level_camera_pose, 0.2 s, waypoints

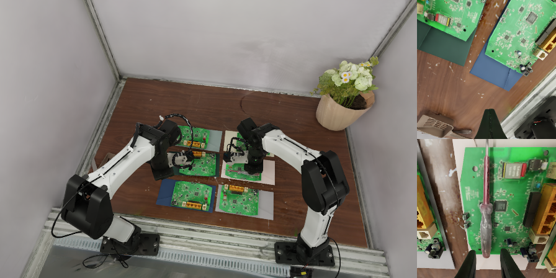R 185 909 436, 2 100 -1, 14 1 99, 28. L -149 838 378, -1 100 -1, 36 0 -93, 2. Camera 959, 1 84 54, 100 -2 0
R546727359502600499514501599028 L463709344499600499536500407002

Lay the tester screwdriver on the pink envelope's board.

R551713352502600499514501599028 L463709344499600499536499407002
